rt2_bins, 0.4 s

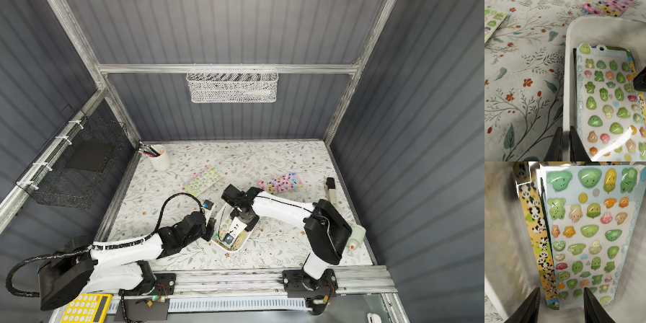R 204 -56 69, 10 10 -99, 59 79 14, 44. L 217 68 66, 61 -45 -65, -53 -84 10, 6. Camera -126 -47 876, 64 -1 -77, -2 -100 0

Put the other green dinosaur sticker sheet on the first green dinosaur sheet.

0 129 129 123 129 128 127 130 128 128 128 128 128 128 255
